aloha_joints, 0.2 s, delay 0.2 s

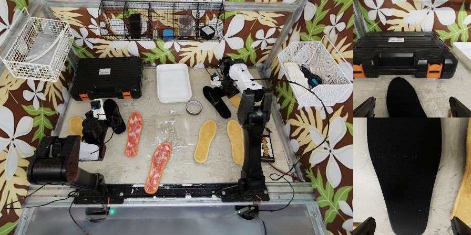R joints 5 136 121 -75 1 -20, 460 -261 50, -1 -1 -100, 41 -91 1, 90. L joints 1 85 11 64 1 -3, 361 304 119, 98 -2 -17, -1 -100 5, 90. Camera -147 8 871, 52 -3 -85, -2 -100 2
[0.014, 1.476, 0.193, 1.114, 0.023, -0.046, 1.00, 0.089, 2.379, 2.120, -1.310, 0.009, -0.346, 1.00]

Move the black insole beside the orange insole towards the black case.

[-0.003, 1.457, 0.209, 1.065, -0.006, -0.075, 0.90, 0.092, 2.374, 2.084, -1.282, 0.004, -0.339, 1.00]
